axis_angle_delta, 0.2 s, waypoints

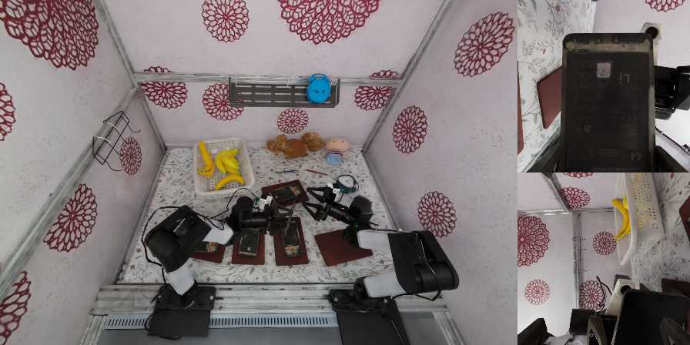R 311 -130 188, 49 87 -3, -5 -1 -100, 91. L 242 -48 151, 14 -98 -15, 18 -12 98, 73. Camera -135 67 876, 64 -1 -77, 1 -100 2

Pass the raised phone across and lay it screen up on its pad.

right position: 0.1 0.1 0.5; rotation: 0.09 -0.99 -0.06 1.6; gripper: 9.2
left position: 0.8 0.1 4.3; rotation: -0.55 -0.83 0.10 10.9; gripper: 3.2
